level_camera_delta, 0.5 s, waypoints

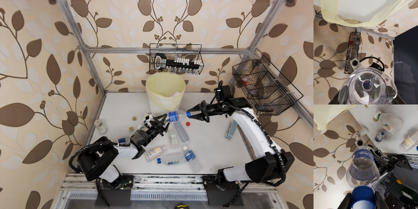R 175 561 394, -90 42 8, 29 73 -62, 29. L 57 616 401, 72 -26 64, -40 -91 8, 49. Camera 883, 0 77 63, 100 0 0

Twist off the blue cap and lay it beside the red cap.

R501499500551476495485 L500500500500500500481
